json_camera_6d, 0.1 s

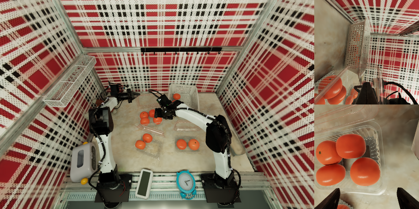R 31 86 813, -25 30 92, 97 14 22, 86. L -151 -80 870, 92 -15 36, 16 -70 -70, 0. Camera 796, 0 -64 -77
{"right": {"position": [0.031, 0.086, 0.813], "rotation": [0.058, -0.945, 0.323, 0.965, 0.136, 0.223], "gripper": 0.086}, "left": {"position": [-0.151, -0.080, 0.870], "rotation": [-0.358, -0.702, 0.615, 0.159, -0.695, -0.701], "gripper": 0.000}}

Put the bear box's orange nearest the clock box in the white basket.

{"right": {"position": [0.014, 0.086, 0.823], "rotation": [-0.038, -0.959, 0.282, 0.991, 0.000, 0.135], "gripper": 0.086}, "left": {"position": [-0.151, -0.080, 0.870], "rotation": [-0.359, -0.702, 0.615, 0.160, -0.695, -0.701], "gripper": 0.000}}
